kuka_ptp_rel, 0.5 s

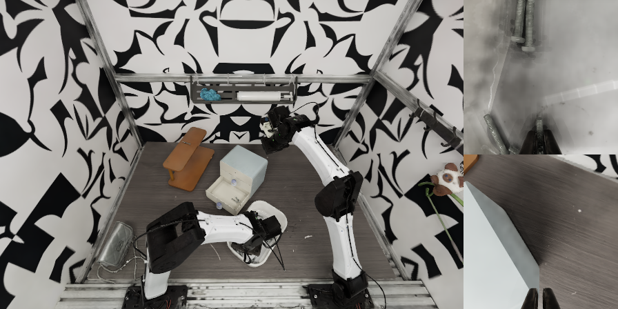R joints 23 130 141 -71 0 0, 499 -101 212, 44 17 -88, 37 -93 1, 3. L joints -67 109 68 -46 -11 -49, 164 5 17, 20 3 -98, -29 -95 -9, 4. Camera -120 75 820, 69 -2 -72, -1 -100 2

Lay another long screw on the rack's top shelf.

R: GRIP(3.0)
L: PTP_REL {A1 -0.09, A2 -4.39, A3 9.94, A4 -14.43, A5 -0.11, A6 0.01}
L: GRIP(0.0)
